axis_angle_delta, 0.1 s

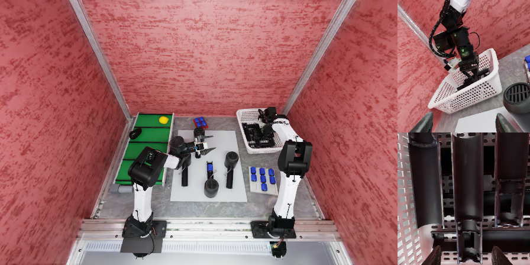R 500 -332 84, 29 3 -96, 5 -100 -1, 44. L 376 -19 194, 22 -97 9, -76 -23 -61, 57. Camera -119 57 893, 63 0 -78, 0 -100 1

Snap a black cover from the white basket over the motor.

right position: 0.2 0.0 1.1; rotation: -0.26 -0.91 0.32 1.7; gripper: 4.6
left position: 0.4 0.1 0.9; rotation: -0.44 -0.52 0.73 1.4; gripper: 5.6
